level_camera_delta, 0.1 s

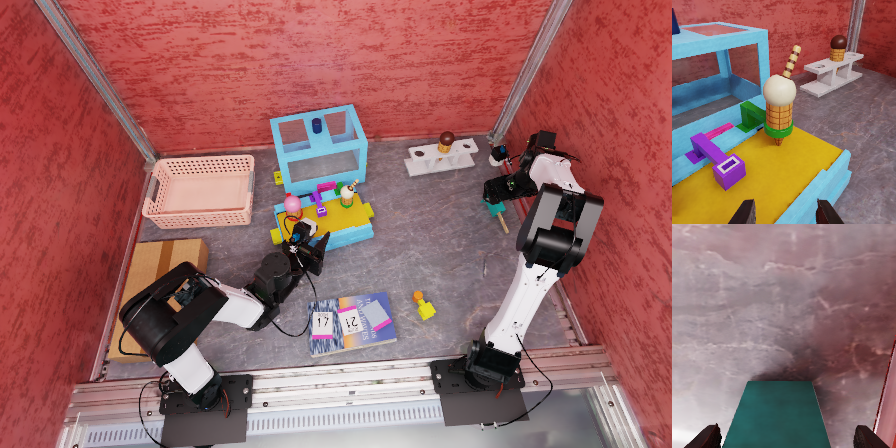R 443 834 608, -7 94 35, 97 -2 26, 66. L -55 755 439, 51 11 85, 86 0 -51, 29. Camera 887, -2 85 53, 100 2 0

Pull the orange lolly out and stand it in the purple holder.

R500524496495501501501 L500500500500500500501
